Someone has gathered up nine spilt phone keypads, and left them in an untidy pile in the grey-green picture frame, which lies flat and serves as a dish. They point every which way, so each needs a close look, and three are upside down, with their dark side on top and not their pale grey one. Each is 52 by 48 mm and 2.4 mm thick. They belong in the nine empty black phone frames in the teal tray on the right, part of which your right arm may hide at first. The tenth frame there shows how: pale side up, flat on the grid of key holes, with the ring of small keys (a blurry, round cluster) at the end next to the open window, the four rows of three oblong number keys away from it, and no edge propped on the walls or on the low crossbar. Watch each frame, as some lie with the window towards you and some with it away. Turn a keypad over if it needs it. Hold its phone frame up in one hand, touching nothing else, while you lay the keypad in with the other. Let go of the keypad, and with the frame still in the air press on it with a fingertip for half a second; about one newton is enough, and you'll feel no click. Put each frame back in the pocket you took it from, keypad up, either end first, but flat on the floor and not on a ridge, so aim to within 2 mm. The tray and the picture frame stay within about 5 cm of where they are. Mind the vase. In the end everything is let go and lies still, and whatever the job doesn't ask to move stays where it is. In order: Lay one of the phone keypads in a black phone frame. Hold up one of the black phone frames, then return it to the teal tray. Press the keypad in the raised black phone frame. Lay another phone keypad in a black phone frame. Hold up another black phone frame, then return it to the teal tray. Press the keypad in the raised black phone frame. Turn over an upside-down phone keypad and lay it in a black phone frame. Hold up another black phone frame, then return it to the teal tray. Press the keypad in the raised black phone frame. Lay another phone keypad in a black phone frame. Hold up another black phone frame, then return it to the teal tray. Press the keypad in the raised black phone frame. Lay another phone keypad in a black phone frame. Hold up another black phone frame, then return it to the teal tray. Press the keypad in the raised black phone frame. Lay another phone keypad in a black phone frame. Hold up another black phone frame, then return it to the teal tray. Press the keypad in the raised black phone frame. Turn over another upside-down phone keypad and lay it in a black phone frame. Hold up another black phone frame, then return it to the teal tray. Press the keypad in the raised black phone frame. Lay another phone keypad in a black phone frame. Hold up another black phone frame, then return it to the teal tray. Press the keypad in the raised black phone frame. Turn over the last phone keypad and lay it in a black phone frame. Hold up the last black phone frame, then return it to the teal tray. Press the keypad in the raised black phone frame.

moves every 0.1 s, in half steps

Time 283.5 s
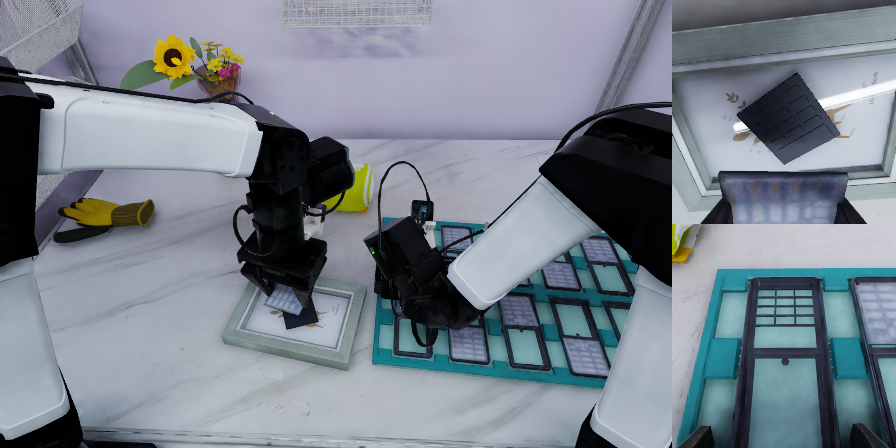C543 R526636374509560580599500489069 L479620348496600493595501470051

L501460498506504494500
L501460498506504494500
L502464501506504494500
L502476501
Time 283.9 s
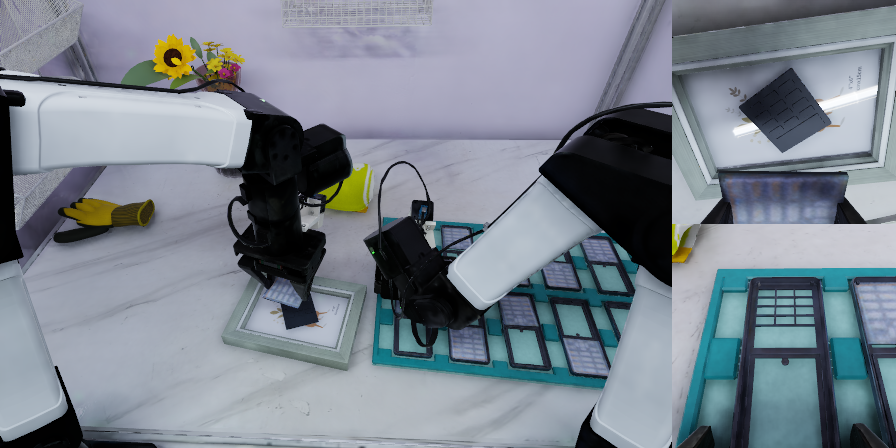C543 R526636374509560580599500489069 L479616348499600496595499468051

L500492500
L497504498
L498504499
L500504500
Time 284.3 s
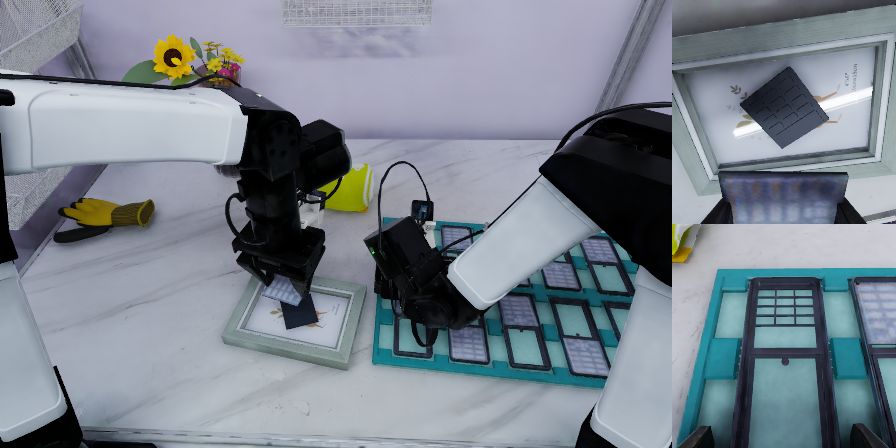C543 R526636374509560580599500489069 L479615348499600496595499468051

L499504502
L499504502
L499504502
L499504502
L500504500
L500504500
L500504500
L500504500
L500504500
L500504500
L500504500
L500504500
L498504499
R500500500500500500479 L526492492500508504500
R500500500498500499479 L551480483500520504500
R496500500499498502488 L555476485500520504500
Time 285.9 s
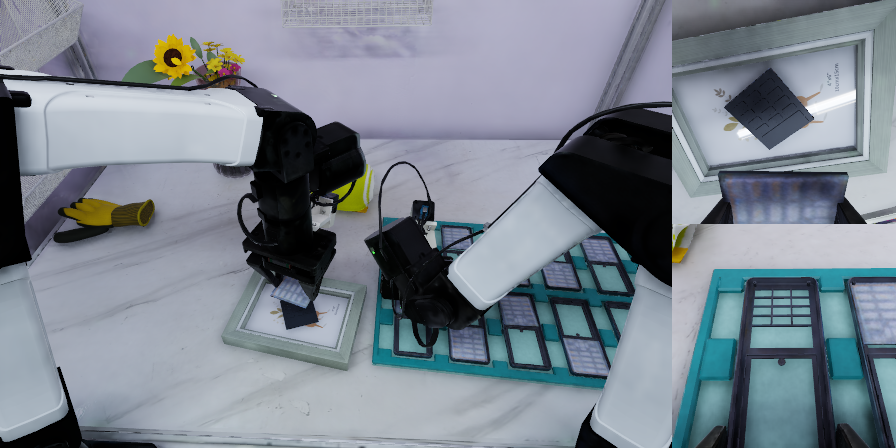C543 R526637374510560580599500488054 L484614346498600497593500462051

R496500500499498502487 L556478484500522504500
R496500500499498502487 L545486482499522506500
R496500500499498502487 L534494485498518508500
R496494500 L518496489497512505500
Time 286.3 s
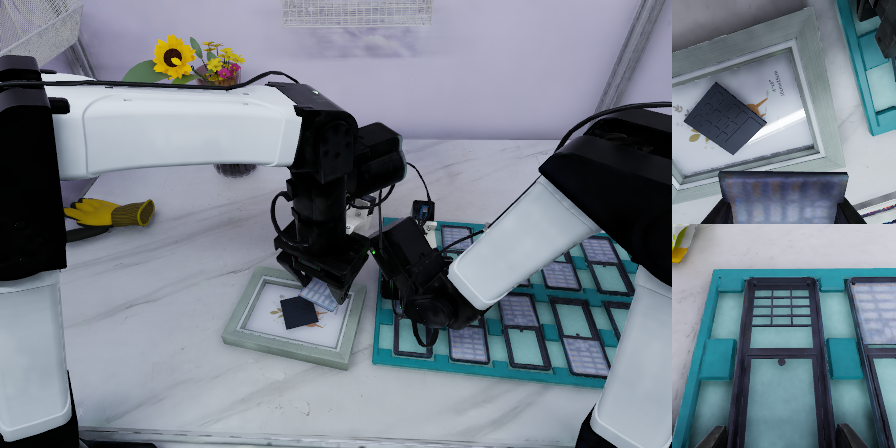C543 R527637374510560580599500488054 L493613344497600497588502453051

R496488500 L500494496497506505500
R496474500 L495492501
R496464500 L498492503
R495462501 L498494503
